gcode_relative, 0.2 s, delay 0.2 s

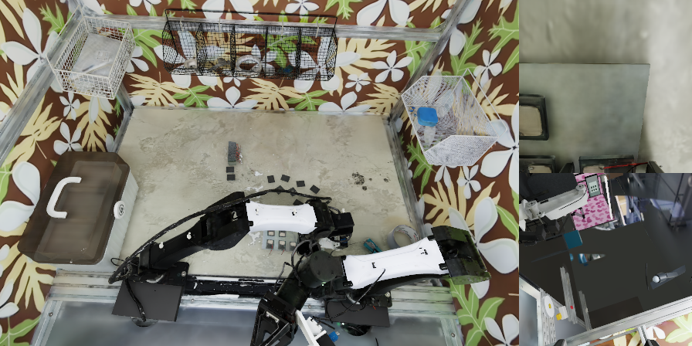R -177 -23 322, -85 50 16, 27 16 95, 44. L 122 -153 15, 0 1 -100, -100 -1 0, 40. Camera -169 -16 926, 52 3 -85, 9 -100 2

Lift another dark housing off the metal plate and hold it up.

T1 G91 G1 X0.0 Y0.0 Z0.0 A0.0 B0.0 C0.0 S65.0
T2 G91 G1 X0.1 Y0.5 Z0.0 A0.1 B0.1 C-0.3 S30.0
